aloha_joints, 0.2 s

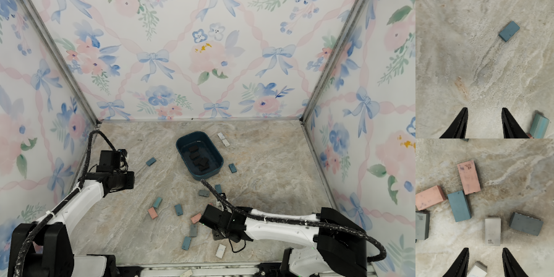R joints 65 81 43 -39 15 54, 151 -86 56, 32 9 -94, 16 -99 -4, 40. L joints -2 79 48 -29 -2 -2, 332 293 102, 50 0 -87, -1 -100 -1, 37. Camera -113 -22 907, 63 -2 -78, -2 -100 0
[-0.042, 1.373, 0.837, -0.508, -0.034, -0.030, 0.41, 1.132, 1.411, 0.757, -0.686, 0.259, 0.949, 0.45]

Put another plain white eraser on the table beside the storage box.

[-0.042, 1.373, 0.837, -0.508, -0.034, -0.030, 0.41, 1.145, 1.420, 0.721, -0.677, 0.286, 0.969, 0.45]
